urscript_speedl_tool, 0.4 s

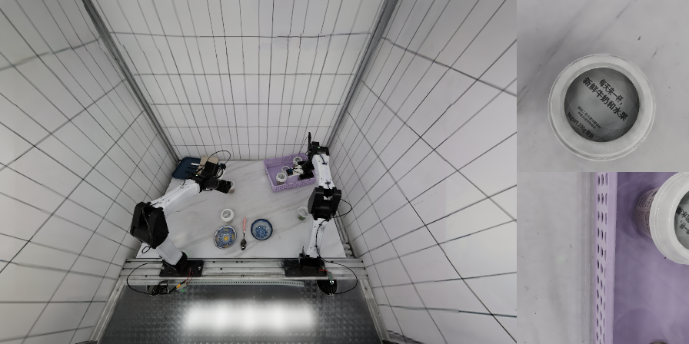R 234 720 571, -26 95 19, -24 -26 94, 36. L -215 750 533, 21 83 51, 93 0 -38, 90. Camera 901, 0 77 64, 100 0 0

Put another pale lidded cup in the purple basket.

speedl(in_tool([0.000, 0.000, 0.000, 0.00, 0.00, 0.00]), a=5) # right
rq_move(160) # right
speedl(in_tool([-0.003, 0.000, 0.147, 0.00, -0.01, 0.00]), a=5) # left
rq_move(6) # left
